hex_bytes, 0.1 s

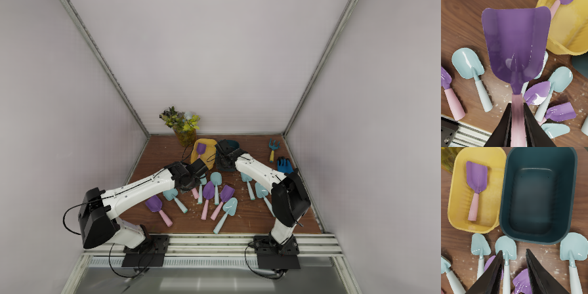R 1 667 427, -18 87 45, 98 17 7, 39. L -168 667 301, -10 94 32, 87 -7 49, 19. Camera 800, -1 77 64, 100 2 0

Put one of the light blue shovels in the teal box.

73F8F875C7F67C87B08F290C8C287F7B27FE8B6FFF
